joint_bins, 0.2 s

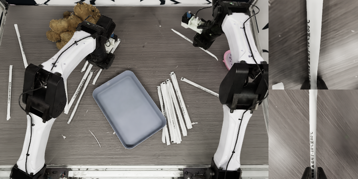R joints -1 142 131 -71 -13 -54, 515 -285 65, 14 22 -97, 80 -60 -2, 7. L joints -23 143 123 -68 0 3, 437 102 13, -1 0 -100, -46 -89 0, 7. Camera 52 -29 843, 32 0 -95, 0 -100 0

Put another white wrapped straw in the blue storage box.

128 128 128 128 128 128 17 127 127 133 121 127 127 18
